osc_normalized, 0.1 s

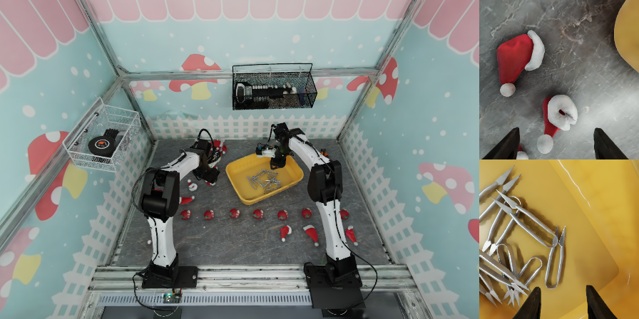R 492 -129 78, 12 22 -97, 98 -20 8, 41. L 428 193 56, 22 -12 -97, -49 -87 -1, 66. Camera -121 42 884, 63 0 -78, -1 -100 0

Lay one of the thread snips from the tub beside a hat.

[-0.011, 0.039, 0.006, -0.037, -0.025, 0.102, 0.15, 0.007, -0.005, -0.036, 0.000, 0.000, 0.000, -0.41]
